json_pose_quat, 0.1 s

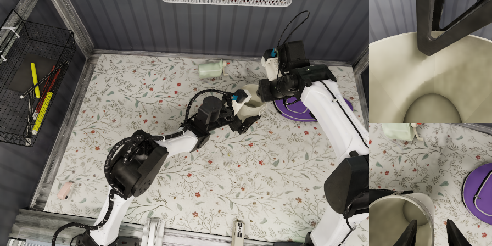R 467 -197 178, 44 18 -88, 23 -97 -9, 40. L 450 -154 109, 46 -86 -21, -88 -48 1, 89. Camera 5 3 873, 45 7 -89, 3 -100 -7
{"right": {"position": [0.467, -0.197, 0.178], "rotation": [0.070, -0.964, -0.104, -0.235], "gripper": 0.040}, "left": {"position": [0.450, -0.154, 0.109], "rotation": [0.323, 0.671, -0.396, 0.537], "gripper": 0.089}}

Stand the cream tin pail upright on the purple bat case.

{"right": {"position": [0.469, -0.196, 0.175], "rotation": [0.071, -0.963, -0.099, -0.238], "gripper": 0.000}, "left": {"rotation": [0.323, 0.671, -0.397, 0.537], "gripper": 0.075}}
